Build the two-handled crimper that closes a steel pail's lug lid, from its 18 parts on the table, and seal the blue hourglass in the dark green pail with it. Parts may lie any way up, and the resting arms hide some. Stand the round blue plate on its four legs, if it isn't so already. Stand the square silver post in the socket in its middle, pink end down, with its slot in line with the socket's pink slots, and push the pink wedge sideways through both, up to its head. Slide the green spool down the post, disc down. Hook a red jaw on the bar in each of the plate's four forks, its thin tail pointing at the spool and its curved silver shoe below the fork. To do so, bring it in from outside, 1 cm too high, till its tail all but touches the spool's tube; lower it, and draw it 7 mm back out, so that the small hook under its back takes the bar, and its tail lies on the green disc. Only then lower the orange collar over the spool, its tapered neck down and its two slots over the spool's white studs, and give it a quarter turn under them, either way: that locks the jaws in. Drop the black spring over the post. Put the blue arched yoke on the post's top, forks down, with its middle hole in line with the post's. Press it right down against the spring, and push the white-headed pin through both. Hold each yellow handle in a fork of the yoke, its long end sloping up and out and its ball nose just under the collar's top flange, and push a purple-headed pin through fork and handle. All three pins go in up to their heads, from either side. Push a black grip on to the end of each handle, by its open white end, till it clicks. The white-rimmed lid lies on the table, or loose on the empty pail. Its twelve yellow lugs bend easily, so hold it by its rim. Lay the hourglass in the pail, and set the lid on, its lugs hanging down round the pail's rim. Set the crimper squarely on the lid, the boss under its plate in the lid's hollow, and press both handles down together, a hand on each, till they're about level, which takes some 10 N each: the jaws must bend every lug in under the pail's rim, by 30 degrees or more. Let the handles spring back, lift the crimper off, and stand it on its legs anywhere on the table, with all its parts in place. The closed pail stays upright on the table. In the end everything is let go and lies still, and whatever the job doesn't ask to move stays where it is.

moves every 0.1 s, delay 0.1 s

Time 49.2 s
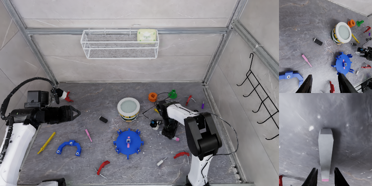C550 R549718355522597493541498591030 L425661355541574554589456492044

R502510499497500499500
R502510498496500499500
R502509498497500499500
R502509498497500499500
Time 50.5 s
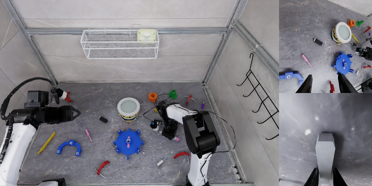C550 R549720355523597491541499591025 L425661355541574554589456492044

R500500500500500500495
R499500500500500500495
R499500500500500500495
R499500500500500500495
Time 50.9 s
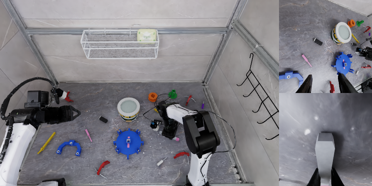C550 R549720355523597491541499591018 L425661355541574554589456492044

R499500500500500500495
R499500500500500500495
R499500500500500500495
R499500500500500500495
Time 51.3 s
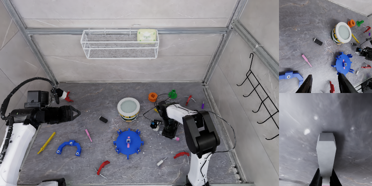C550 R549720355523597491541499591014 L425661355541574554589456492044

R499500500500500500495
R499500500500500500507
hold
hold
